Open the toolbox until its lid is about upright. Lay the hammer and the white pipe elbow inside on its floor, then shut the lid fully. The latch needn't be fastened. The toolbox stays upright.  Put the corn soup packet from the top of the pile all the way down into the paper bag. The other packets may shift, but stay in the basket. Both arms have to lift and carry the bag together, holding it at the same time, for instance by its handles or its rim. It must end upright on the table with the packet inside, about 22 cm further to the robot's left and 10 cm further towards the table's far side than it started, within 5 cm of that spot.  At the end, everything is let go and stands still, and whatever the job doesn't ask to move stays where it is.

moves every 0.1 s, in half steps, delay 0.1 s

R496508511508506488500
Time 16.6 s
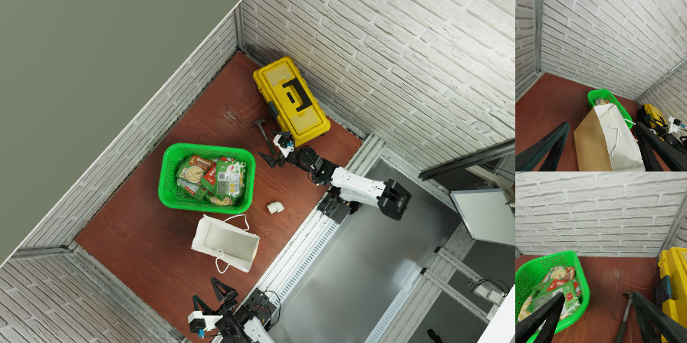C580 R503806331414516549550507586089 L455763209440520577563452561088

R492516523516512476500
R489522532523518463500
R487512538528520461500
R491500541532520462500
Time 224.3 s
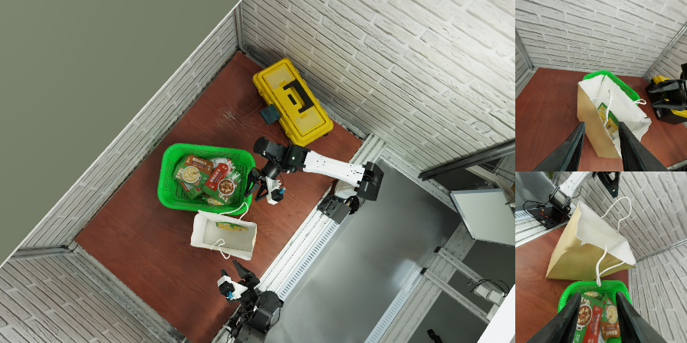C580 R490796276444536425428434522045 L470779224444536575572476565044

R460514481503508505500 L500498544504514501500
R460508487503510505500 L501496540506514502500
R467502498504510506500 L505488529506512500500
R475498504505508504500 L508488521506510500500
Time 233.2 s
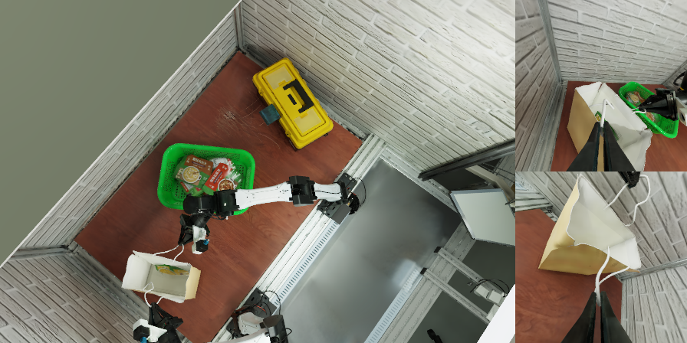C580 R429801238441535427431431522005 L413776195445534577574478563004

R515496501498504493500 L519522506503506492500
R513496500498504493500 L519522506503506492500
R509496499498504493500 L515522505501504490500
R505498497500502494500 L511522504501502490500
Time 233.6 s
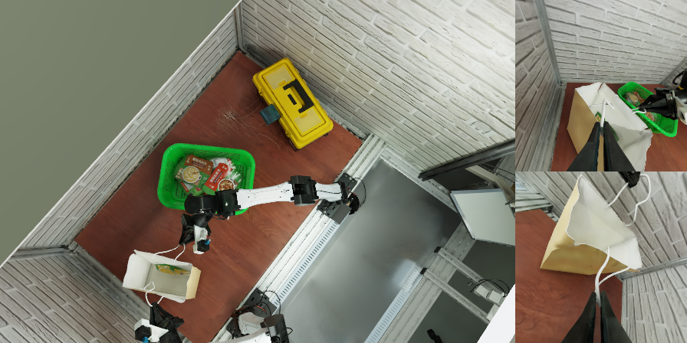C580 R431800239441536428431431522005 L414776195446532578576479561004

R504498499 L509522503502502488500
L508522503502502488500
L508522503502500486500
L508522503502500486500
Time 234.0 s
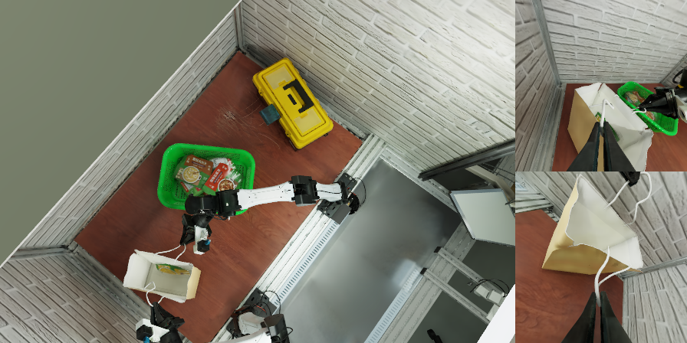C580 R431800239441537428430432523004 L415776195446531578577480560004

L506522502502500486500
L506522502501500485500
L506522502501498485500
L506524502501498485500
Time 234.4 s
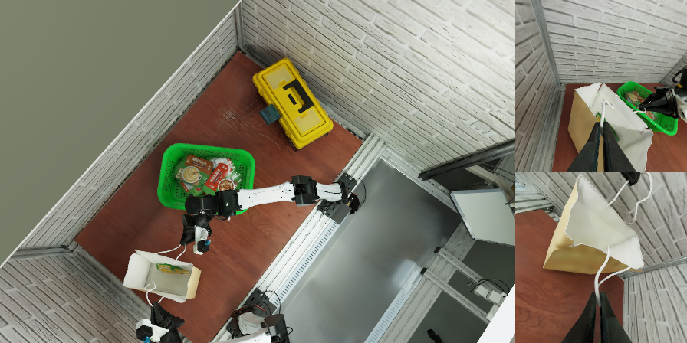C580 R432800239441538429430433523004 L415776195447531579578481560004

L506522502502498486500
L506522502502498486500
L506522502502498486500
L506522502502498486500
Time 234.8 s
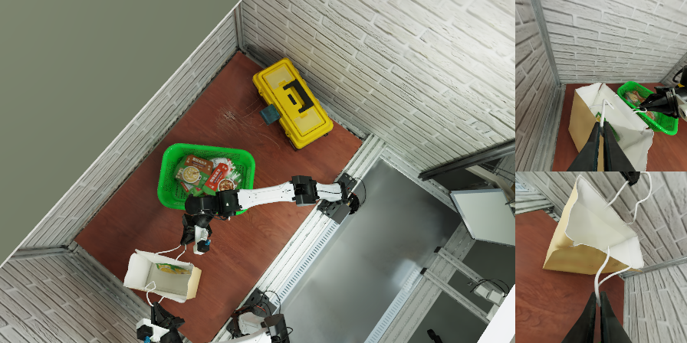C580 R432800239441538429429433523004 L415776195447531579578481560004

L506522502503498484500
L506522502501498484500
L506522502501498484500
L506520502501498484500
L506520502501498484500
L506520502503498484500
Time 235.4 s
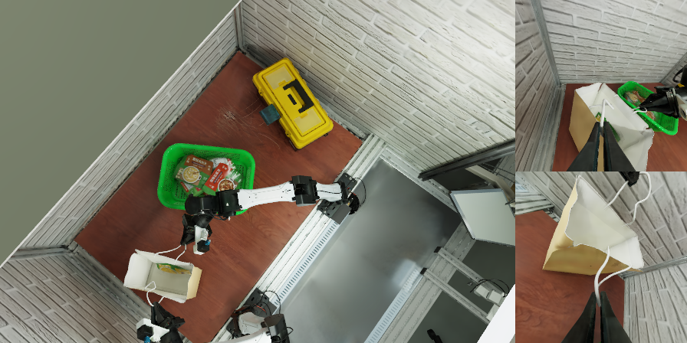C580 R432800239441538428429434523004 L415776195447532579577481560004

R496500501 L504514501502500488500
L504514501502500488500
L504514501502500488500
R496500501 L504514501502498488500
L504514501504498489500
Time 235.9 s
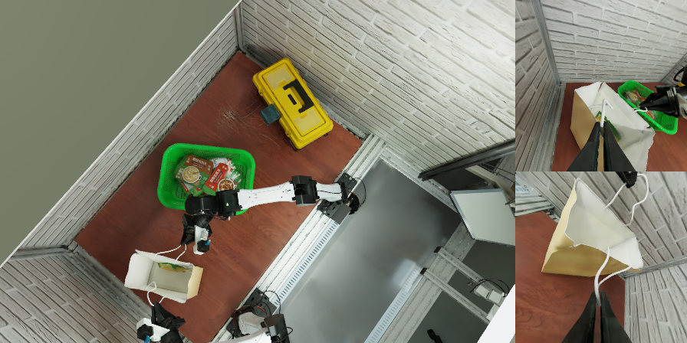C580 R432800239441538428429434523004 L415777195447532578577480560004

L504514501504498489500
R496502501 L503512503504500489500
R498508499 L501502503503500492500
R498510499 L501496504
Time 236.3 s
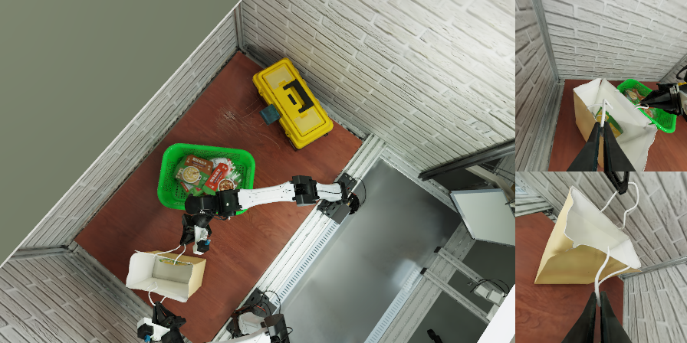C580 R432799239441537428430433524004 L416779195448534578576477561004

R498510499 L501494504
R498510499 L499494504
R498510499 L499494504
R498510499 L499494504
R498510499500500500540 L499494504503500497540
R498510499500500500540 L499496504503500497540
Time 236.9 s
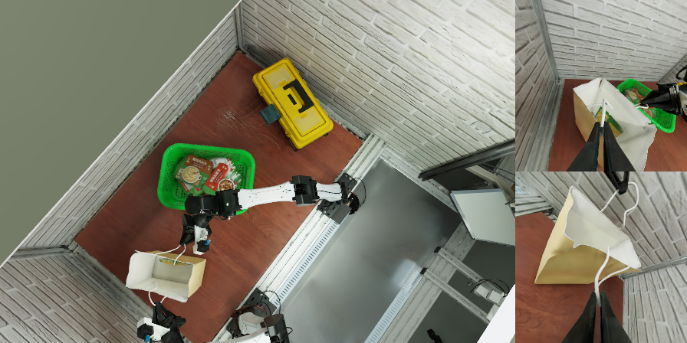C580 R431798238441536428430432523012 L416780195449535579576475560012

R502516501501500496525 L492486497499498508526
R504524508501502490500 L488474492496498520500
R506528508501502490500 L488474492495498522500
R506526508501502490500 L487474494495500522500
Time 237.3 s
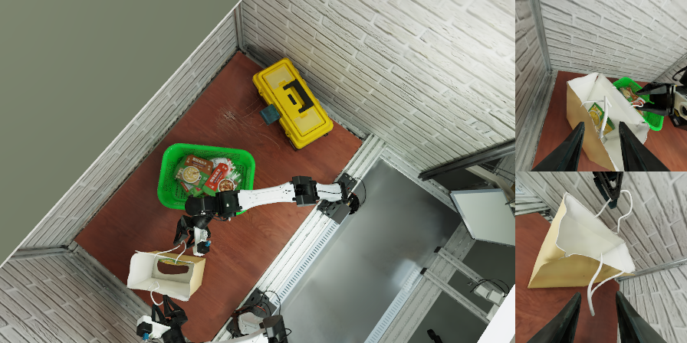C580 R431797237440534428433430523045 L417782197453537580573466559045

R504520508501502490500 L489474494495500522500
R502506507 L491478495496500518500
R510494520 L504476482498500514500
R518484529 L513478473497500508500
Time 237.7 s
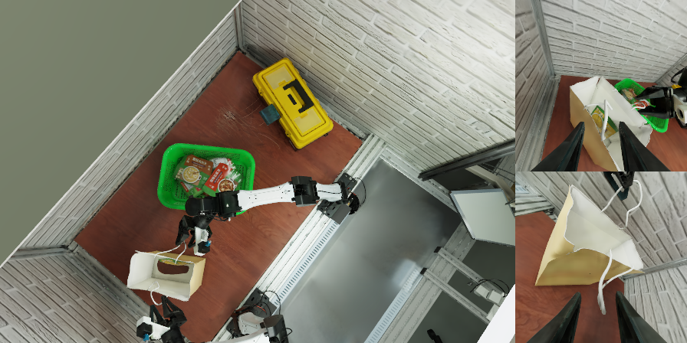C580 R432800237441537428430433523045 L416780196450535579575472560045

R525478532 L520478471
R524468529 L523490487503506499500
R526446523499500510500 L523500493504508493500
R527436515498498512500 L523506495506508489500
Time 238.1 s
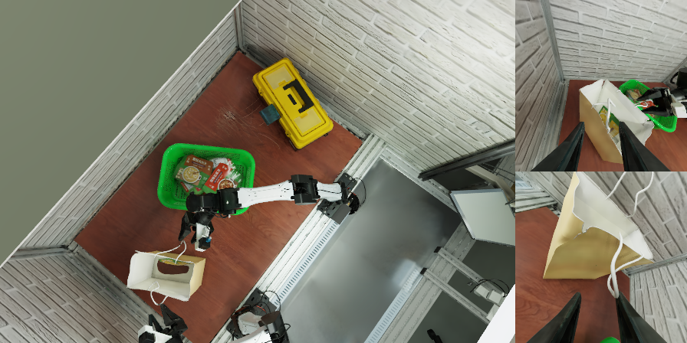C580 R433805242442541429426436523045 L418776190445534576575479563045

R529438516498496512500 L520500492508506490500
R525440514498496512500 L519500494507506492500
R524448516497498509500 L520500496507506492500
R525452519497498508500 L520498496507506492500
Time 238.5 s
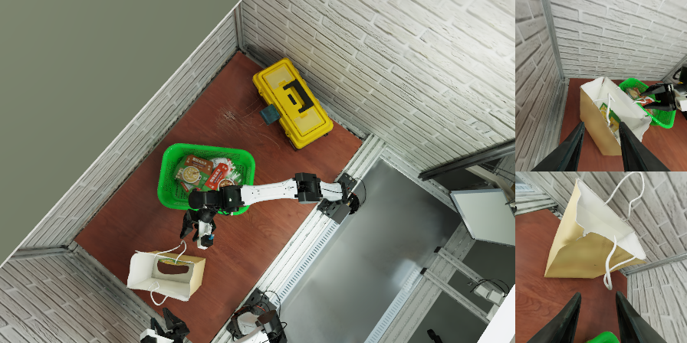C580 R435802244442539429427435523045 L419775188446535576575479563045

R525454514499498508500 L518496496509506492500
R522452511499498510500 L516498501509506492500
R519454506499498510500 L513502506509506490500
R516456503499498508500 L512502508509506490500
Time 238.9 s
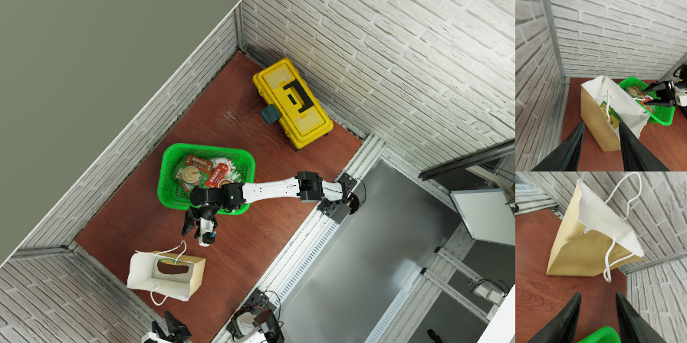C580 R437801245442540429427435523045 L421775186446536576575480562045

R514456502499498510500 L508500507509504492500
R514456502499498510500 L506500506511504493500
R512456502499498510500 L504500506511502493500
R509458503497498508500 L503500505509502492500
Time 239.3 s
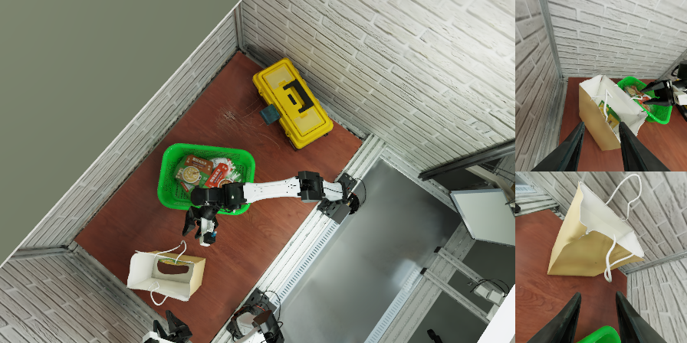C580 R437800245442539429428435523045 L421775186448535578576478561045

R506472502498498506500 L503500503506500496500
R501488503
hold
hold
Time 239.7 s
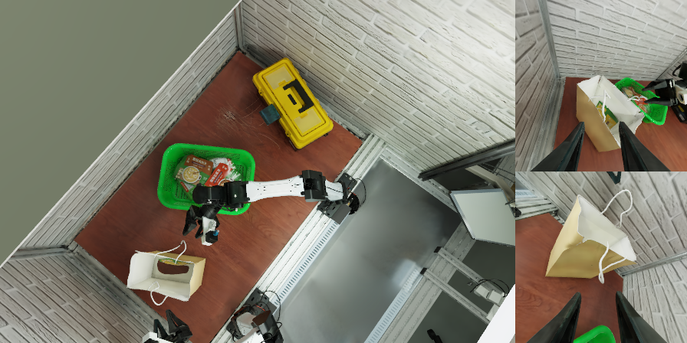C580 R439796246441537428429433523045 L422775187449534579576475560045

hold
hold
hold
hold
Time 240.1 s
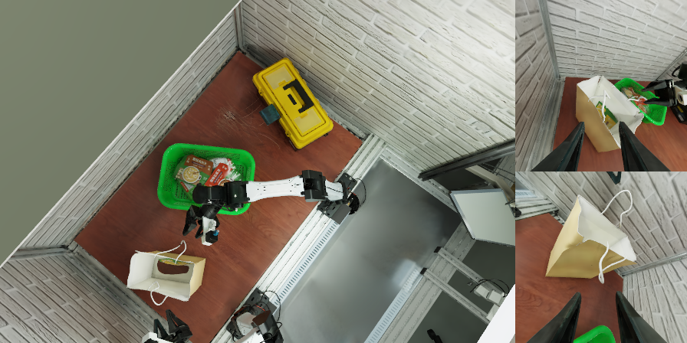C580 R439796246442537428429433523045 L422775187449534579576474560045

hold
hold
hold
R500504500 L498504499
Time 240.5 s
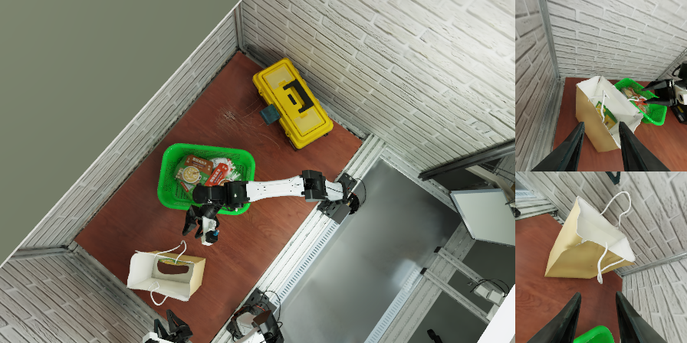C580 R438795246441536428430433523045 L422774187449534579576475560045

R500504500 L498504499
R500506500
R500504500
R500504500
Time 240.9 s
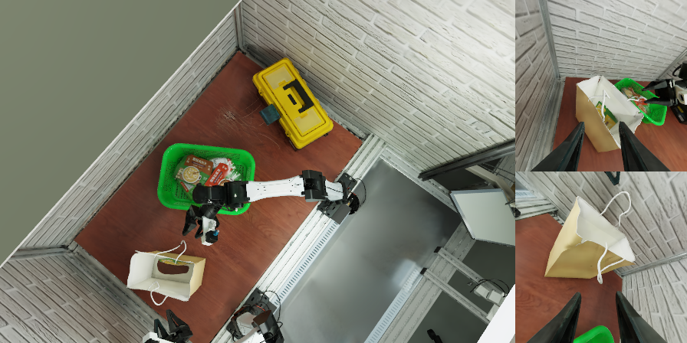C580 R438795246441536428430433523045 L422775187449534579576474560045

done
